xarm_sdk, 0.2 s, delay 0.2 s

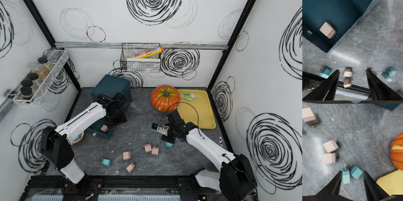R 248 -134 119, 31 38 -87, 94 -28 20, 49. L 295 135 157, 13 -2 -99, 46 -88 8, 62. Camera -122 -52 887, 64 -1 -77, -1 -100 1
right.set_servo_cartesian([248.0, -133.9, 119.4, 166.8, -26.2, 79.2])
right.set_gripper_position(459)
left.set_servo_cartesian([295.4, 134.7, 156.6, 175.2, -6.2, 28.0])
left.set_gripper_position(577)

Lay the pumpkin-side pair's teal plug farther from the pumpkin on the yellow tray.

right.set_servo_cartesian([229.8, -166.0, 108.0, 168.3, -24.7, 81.3])
right.set_gripper_position(451)
left.set_servo_cartesian([301.7, 112.4, 152.0, 174.2, -8.0, 38.0])
left.set_gripper_position(586)
